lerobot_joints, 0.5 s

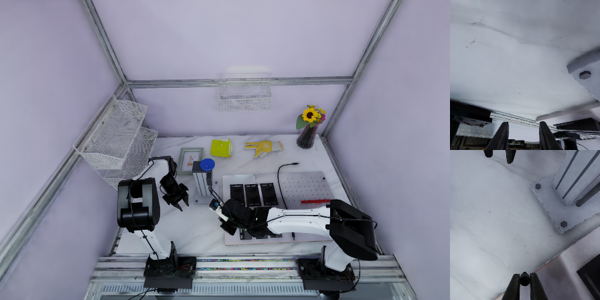R joints 70 97 56 -7 8 3, 173 102 96, 36 57 -74, 88 -47 6, 8. L joints 6 101 67 -77 16 -36, 228 278 80, -32 -30 -90, 70 -71 -1, 30. Camera -117 64 879, 65 3 -76, 2 -100 -3
{"right_j1.pos": 70.0, "right_j2.pos": 97.5, "right_j3.pos": 56.5, "right_j4.pos": -6.5, "right_j5.pos": 8.4, "right_j6.pos": 3.3, "right_grip.pos": 9, "left_j1.pos": 5.7, "left_j2.pos": 101.0, "left_j3.pos": 67.2, "left_j4.pos": -76.9, "left_j5.pos": 15.6, "left_j6.pos": -36.4, "left_grip.pos": 31}

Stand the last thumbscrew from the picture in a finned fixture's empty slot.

{"right_j1.pos": 54.4, "right_j2.pos": 101.0, "right_j3.pos": 66.6, "right_j4.pos": -28.2, "right_j5.pos": -6.7, "right_j6.pos": -18.7, "right_grip.pos": 0, "left_j1.pos": 5.9, "left_j2.pos": 101.0, "left_j3.pos": 67.2, "left_j4.pos": -77.0, "left_j5.pos": 15.5, "left_j6.pos": -36.2, "left_grip.pos": 31}
